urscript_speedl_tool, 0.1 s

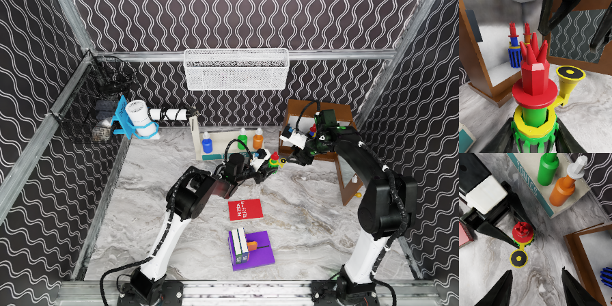R 233 722 569, -48 80 36, 46 -12 88, 54. L 169 811 580, 92 11 37, 37 1 -93, 44. Camera 888, -1 78 62, 100 1 0

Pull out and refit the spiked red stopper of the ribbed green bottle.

speedl(in_tool([0.017, 0.005, 0.022, 0.33, -0.28, -0.31]), a=5) # right
rq_move(122) # right
speedl(in_tool([-0.050, -0.001, 0.018, 0.02, 0.02, 0.02]), a=5) # left
rq_move(166) # left
